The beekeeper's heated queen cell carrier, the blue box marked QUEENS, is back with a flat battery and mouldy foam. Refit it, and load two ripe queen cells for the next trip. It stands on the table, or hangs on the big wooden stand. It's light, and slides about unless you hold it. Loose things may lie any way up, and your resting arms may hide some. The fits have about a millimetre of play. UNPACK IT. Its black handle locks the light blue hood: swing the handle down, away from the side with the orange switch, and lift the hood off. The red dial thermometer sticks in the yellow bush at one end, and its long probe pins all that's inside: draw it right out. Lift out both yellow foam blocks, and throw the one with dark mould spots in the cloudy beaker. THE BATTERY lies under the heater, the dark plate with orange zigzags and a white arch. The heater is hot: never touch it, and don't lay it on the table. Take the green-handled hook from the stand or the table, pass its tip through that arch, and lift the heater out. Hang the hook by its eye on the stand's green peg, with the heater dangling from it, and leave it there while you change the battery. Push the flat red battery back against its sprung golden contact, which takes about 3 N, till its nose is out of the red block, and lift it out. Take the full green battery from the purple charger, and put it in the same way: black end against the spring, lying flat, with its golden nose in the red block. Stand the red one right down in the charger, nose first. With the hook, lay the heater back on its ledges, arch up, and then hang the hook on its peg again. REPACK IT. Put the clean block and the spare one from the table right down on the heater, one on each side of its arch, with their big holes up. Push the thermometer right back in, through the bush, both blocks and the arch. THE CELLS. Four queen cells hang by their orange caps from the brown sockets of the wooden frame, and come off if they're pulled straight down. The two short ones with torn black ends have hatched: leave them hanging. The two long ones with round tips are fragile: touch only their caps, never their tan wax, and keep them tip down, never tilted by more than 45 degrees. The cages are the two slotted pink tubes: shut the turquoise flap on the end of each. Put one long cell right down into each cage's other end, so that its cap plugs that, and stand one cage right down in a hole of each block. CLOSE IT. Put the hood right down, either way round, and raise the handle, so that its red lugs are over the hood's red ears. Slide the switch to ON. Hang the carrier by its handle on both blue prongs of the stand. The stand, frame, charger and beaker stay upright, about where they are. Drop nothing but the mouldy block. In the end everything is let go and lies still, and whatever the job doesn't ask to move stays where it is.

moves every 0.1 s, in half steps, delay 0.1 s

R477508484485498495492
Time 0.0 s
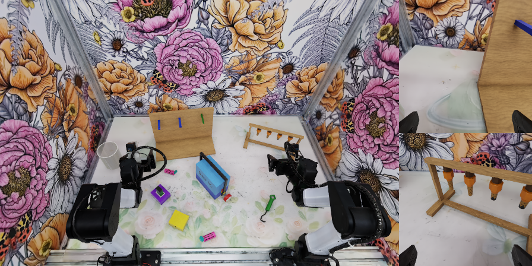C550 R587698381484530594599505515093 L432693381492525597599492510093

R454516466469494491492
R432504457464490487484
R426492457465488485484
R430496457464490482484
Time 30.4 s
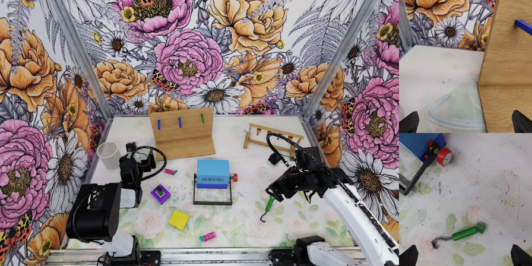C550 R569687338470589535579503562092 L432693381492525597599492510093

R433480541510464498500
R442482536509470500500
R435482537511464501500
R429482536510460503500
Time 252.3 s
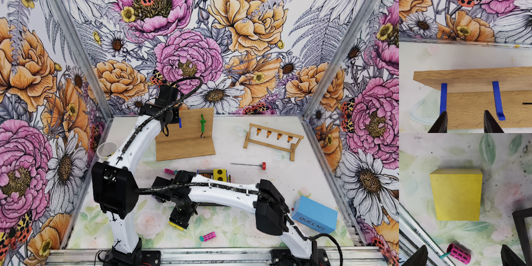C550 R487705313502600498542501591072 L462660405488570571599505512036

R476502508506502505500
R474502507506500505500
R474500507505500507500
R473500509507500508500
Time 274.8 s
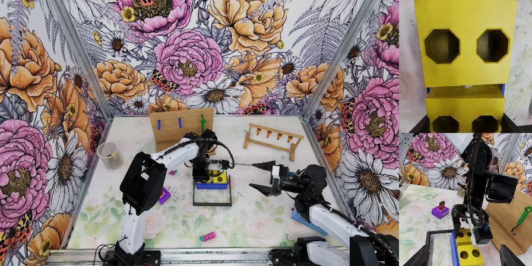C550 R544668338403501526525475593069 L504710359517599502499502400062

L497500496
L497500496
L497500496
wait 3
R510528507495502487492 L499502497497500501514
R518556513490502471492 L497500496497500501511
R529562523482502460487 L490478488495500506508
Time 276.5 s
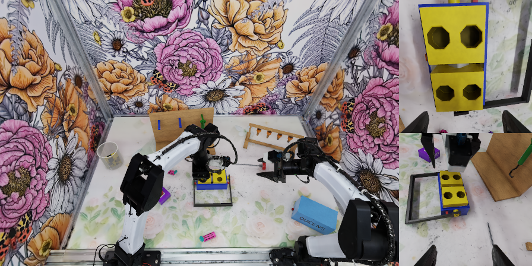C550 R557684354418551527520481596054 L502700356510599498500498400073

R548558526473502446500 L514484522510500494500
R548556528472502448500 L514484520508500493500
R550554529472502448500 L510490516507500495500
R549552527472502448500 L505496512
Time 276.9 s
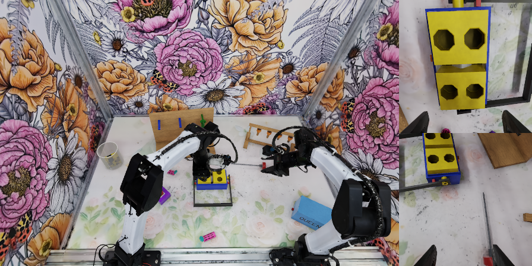C550 R564692362435573523518486597054 L503698358511599500500500400073

R548552524472502448500 L504500506
R548550524472502448500 L503500504
R548550524472502448500
R540544527477502455500
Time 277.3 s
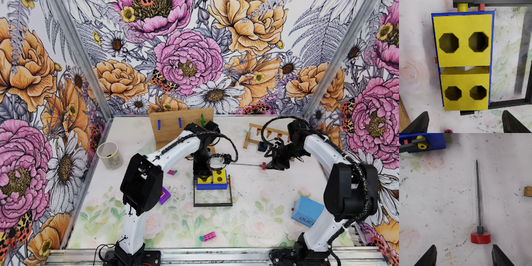C550 R571699370455588516517491598054 L504698359513599501500501400073

R532536525482504464500
R524528519485504472500
R518520513486504478500
R510522503486502484500
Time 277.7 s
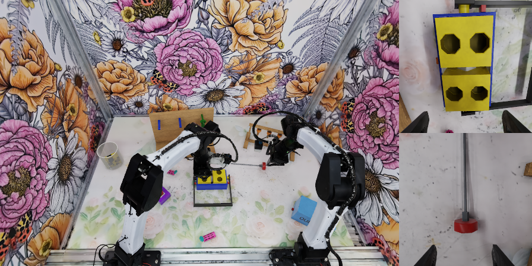C550 R576704377471595512516492598054 L504698359513599501500502400073

R504524493485502490500
R500526487486502493500
R500524487485500495500
R497524487487500496500
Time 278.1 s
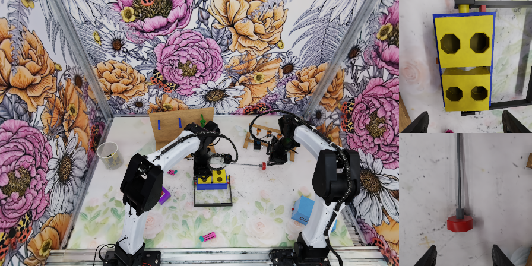C550 R578707378477597510516494598054 L504698359513599501500501400073

R496526489487500496500
R494520490488500496500
R494514490490500497500
R495508491492500498500
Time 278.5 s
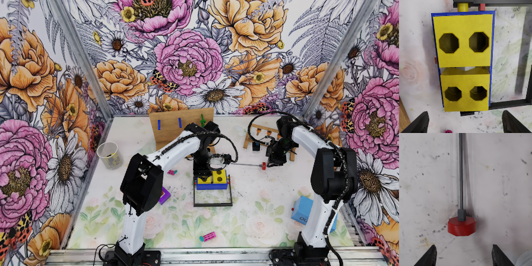C550 R578710378478597507516496599054 L504698359513599501500501400073

R497506492492500498500
R497506492492500498500
R495506493493500501500
R495506491493500501500
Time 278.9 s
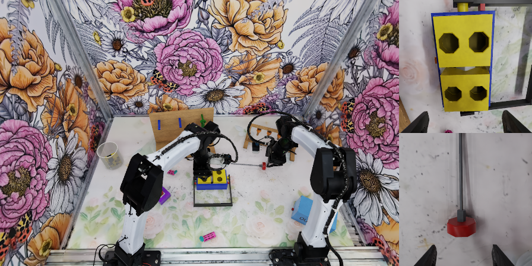C550 R578710378479597507516496599054 L504698359513599501500501400073

R496502489493500501500
R497500492
R498498495
hold
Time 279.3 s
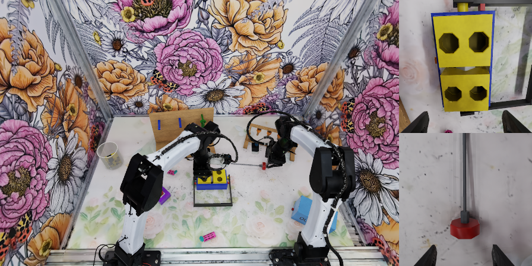C550 R577710377479598504516499599054 L504698359513599501500501400073

hold
hold
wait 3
R495518511504502500500 L510496507501502485492
R489536522506502501500 L520494514502504468492
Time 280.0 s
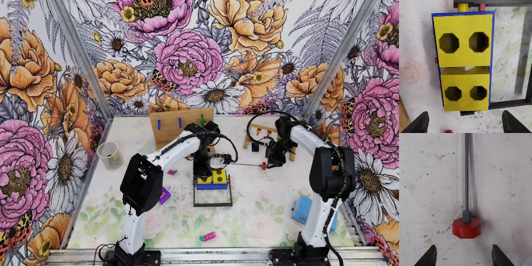C550 R577710377479598504516500599054 L504698358513599501500501400071

R487552518 L518492513504506455484
R488562507 L510490516505506449484
R490554497500500500500 L508488515504506446484
R495542497500500500500 L513486515505506445484
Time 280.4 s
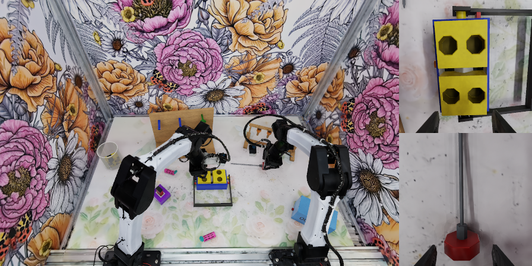C550 R576717378479598504516499599054 L502699358529596500500500400050

R497526501 L515486514506508443484
R497516501 L514486512506508443484
R498512499 L511484514508508444484
R499510497 L507484517509506446484
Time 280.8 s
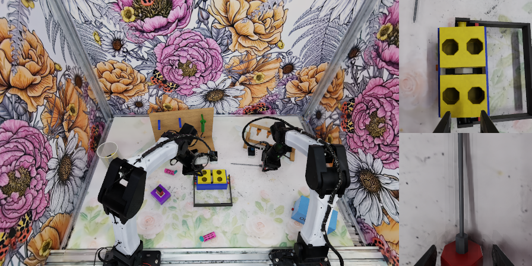C550 R575720378479598504516499599054 L500699358550586500501500400026

R499510497500500500492 L503500513506504456486
R500510496500500500492 L498516504502502465489
R499490488496500500484 L503512504501504476492
R500468482493500501484 L508500506504504482500
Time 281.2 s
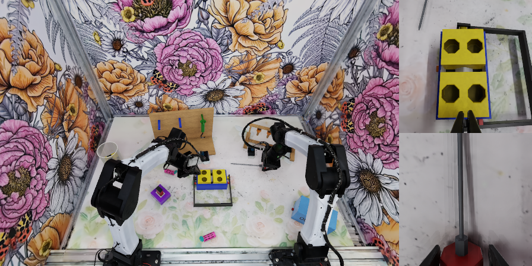C550 R575721378479598505516499599044 L498702358564577500502498400003

R494444477490500502484 L513488513507504486500
R486424473492500503484 L511492510505504489500
R473406478499498506492 L508494506502504492500
R462392477507496508492 L506496505502504492500
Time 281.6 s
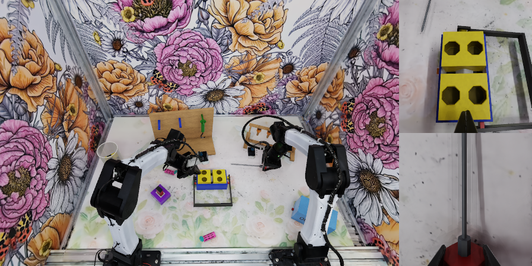C550 R574718375479598499516505599035 L499702358567574501501500400000

R461392483511496510492 L506498505501502494500
R450398480513492513490 L504500506
R441408475514490516490 L503502504
R444424474513490515490 L501504503
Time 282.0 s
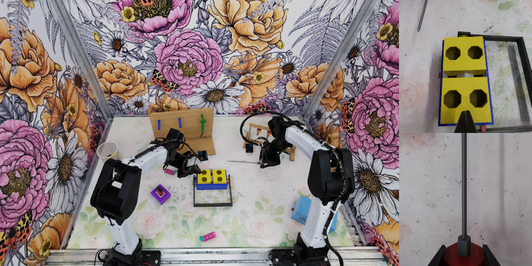C550 R568706372476597501513502599035 L499700359569572501500501400000

R442446465512490517490 L499506502
R445470457508490515490 L499506502
R450484457507490512490 L499506502
R457480474510492512490 L499504502
